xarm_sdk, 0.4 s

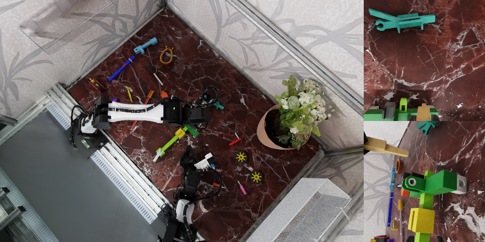R 281 -101 81, 67 67 -33, 1 -46 -89, 17. L 400 -33 150, 46 -14 -88, 4 -98 17, 11. Camera 179 -152 1166, 15 15 -98, 71 -70 0
right.set_servo_cartesian([280.5, -101.3, 80.5, -110.6, -18.3, -38.2])
right.set_gripper_position(154)
left.set_servo_cartesian([400.3, -32.9, 149.8, 168.8, -26.6, 7.4])
left.set_gripper_position(102)

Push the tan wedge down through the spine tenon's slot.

right.set_servo_cartesian([280.6, -101.1, 80.7, -110.5, -18.3, -38.2])
right.set_gripper_position(158)
left.set_servo_cartesian([388.0, -16.0, 121.9, 180.6, -22.9, -0.6])
left.set_gripper_position(0)
